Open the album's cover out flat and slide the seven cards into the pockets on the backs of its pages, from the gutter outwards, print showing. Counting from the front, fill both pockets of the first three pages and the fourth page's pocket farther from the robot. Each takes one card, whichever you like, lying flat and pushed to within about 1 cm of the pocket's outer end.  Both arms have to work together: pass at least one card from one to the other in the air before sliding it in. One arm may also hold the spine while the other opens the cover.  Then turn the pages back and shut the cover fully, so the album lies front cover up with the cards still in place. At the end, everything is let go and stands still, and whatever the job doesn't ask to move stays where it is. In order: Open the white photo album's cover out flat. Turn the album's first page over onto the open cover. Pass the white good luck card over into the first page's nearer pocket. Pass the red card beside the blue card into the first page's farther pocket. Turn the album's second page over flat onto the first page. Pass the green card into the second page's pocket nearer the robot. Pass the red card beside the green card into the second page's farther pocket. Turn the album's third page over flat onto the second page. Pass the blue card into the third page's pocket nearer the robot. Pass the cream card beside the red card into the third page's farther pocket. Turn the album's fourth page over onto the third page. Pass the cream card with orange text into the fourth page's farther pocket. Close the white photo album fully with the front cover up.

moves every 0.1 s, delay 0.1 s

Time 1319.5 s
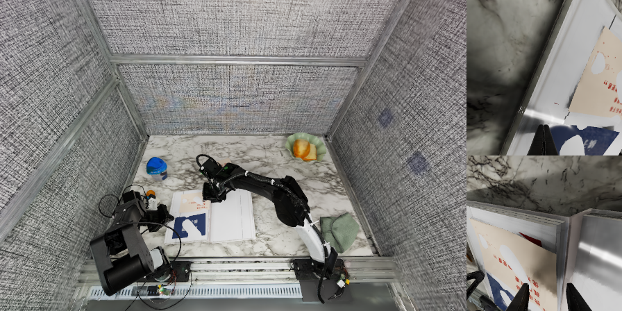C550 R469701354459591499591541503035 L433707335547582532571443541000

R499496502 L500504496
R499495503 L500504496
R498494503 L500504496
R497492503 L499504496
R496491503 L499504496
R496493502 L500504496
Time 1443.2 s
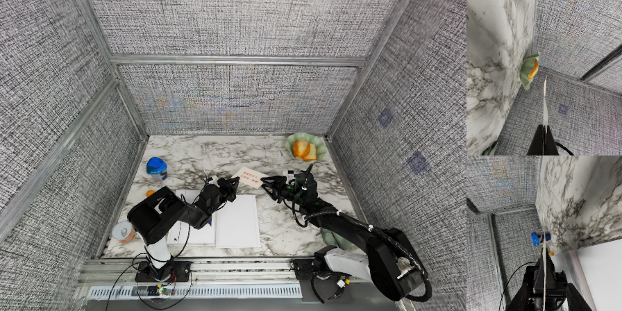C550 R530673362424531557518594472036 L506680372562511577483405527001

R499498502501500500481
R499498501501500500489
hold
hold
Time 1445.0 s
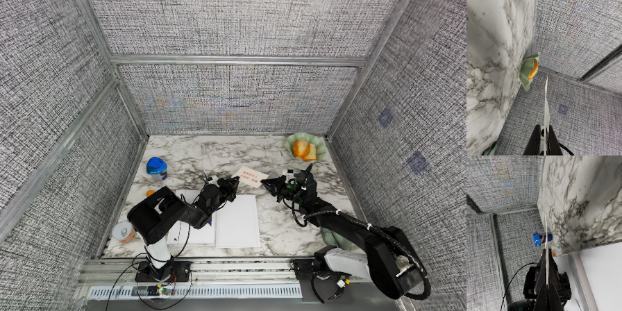C550 R529672363424530558518595474001 L506680372562511578483405527013

R501503499 L501498500
R501504498 L501497500
R501503498 L500497500
R501503499 L500497501
R501504499 L491496489
R501504498 L482495477
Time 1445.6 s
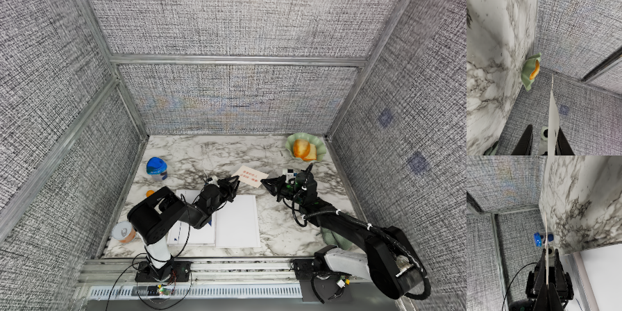C550 R529671363424529558517595475001 L506681372562512577484405528021

R501503499 L476494471
R495503497500496499500 L469494473499503504500
R489503495500491498500 L466497477497505509500
R488504495500490498500 L471503482496506510500
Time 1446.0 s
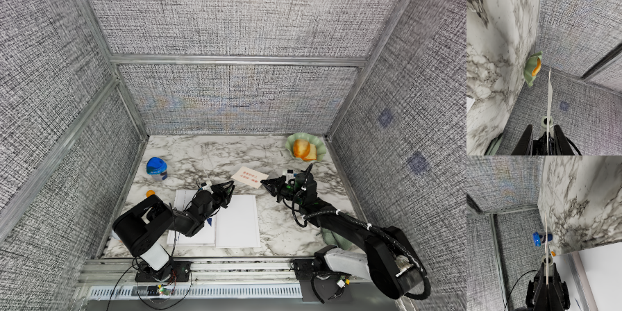C550 R529672363424530557518595474001 L498679364563512577485405528021

R484502494501487498500 L470514480493508515500
R481497493503485498500 L469526476490511519500
R483494494504486499500 L472527476489510518500
R482495493504485498500 L471526473489511518494
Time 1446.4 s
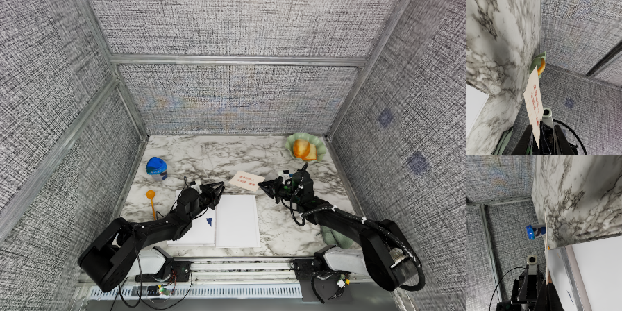C550 R525675361419533549523594475001 L486675360565520574496404529021

R481497492504484498500 L471531470487513520494
R482496493503486498500 L473529474488511518500
R482497492503485499500 L473526472488512518500
R482498491503485499500 L472523470488513519500
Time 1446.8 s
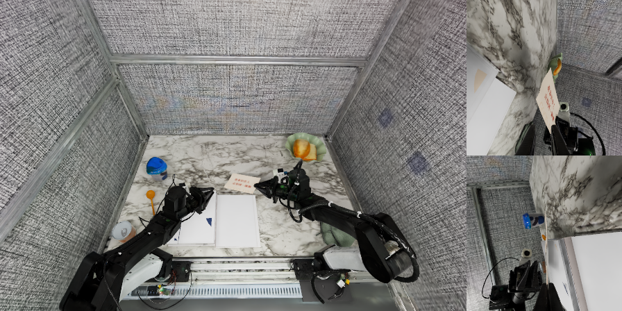C550 R521676359415534540528594479001 L476681353566537566514408537015

R484498493503486499500 L475516475491511515500
R483498492503485498500 L474513472491513516494
R481498491503484498500 L472516469490514517494
R483497492503486499500 L475513473491512514500
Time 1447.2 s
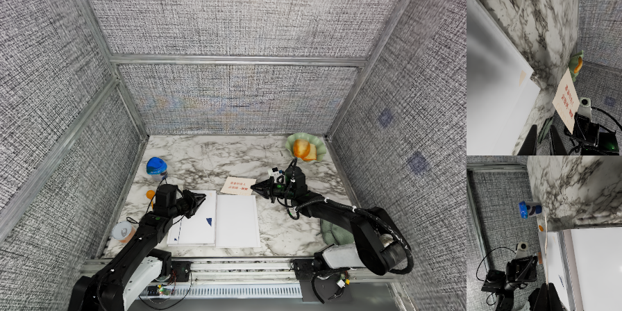C550 R517677358411535530532594484001 L466684349563552558530415543009

R483499491502485499500 L474511469491514514500
R483500490502484498500 L473512466491515515500
R485499492502486499500 L476509470492513513500
R484500490502485499500 L476510468492514514500
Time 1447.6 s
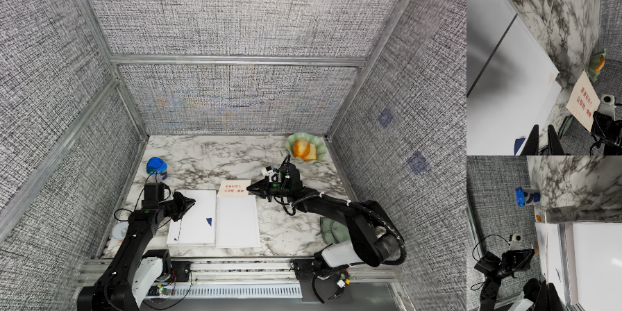C550 R513678357409536521535593489001 L456686344559562551543422545009

R484501489502484499500 L474511465490515514500
R485500491502486499500 L476508470492513512500
R484500490502485499500 L475507469492514513492
R484500489501484499500 L473509466491515514492
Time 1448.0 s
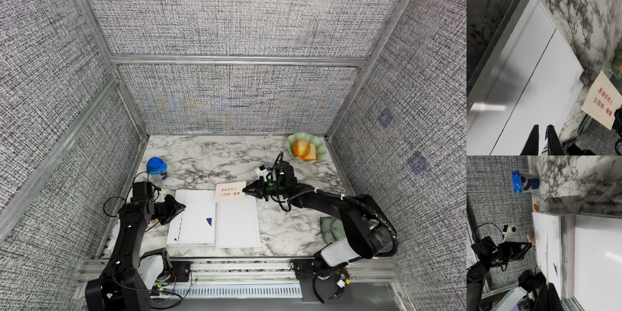C550 R509679355408538510538592495001 L447688338554574540559433545001

R485500491501485499500 L475507470492512513500
R491499492500489499500 L486518476494510509500
R496499492500493500500 L497528481495508505500
R497498493500495501500 L499533486496505502500
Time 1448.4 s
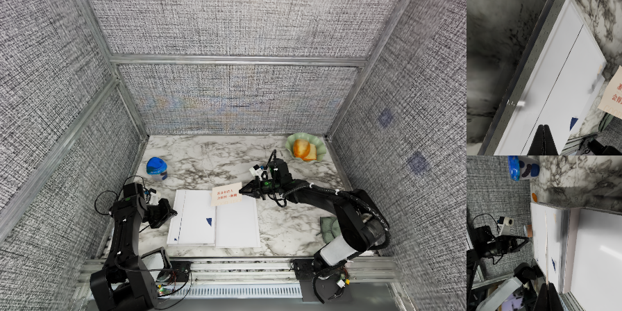C550 R506679353408540502540592500001 L440692333549581533569441542000

R497497495500496501500 L498534489496502501500
R497497495499496501500 L495527494
R497497497499497501500 L494524496
R498497499 L495517496
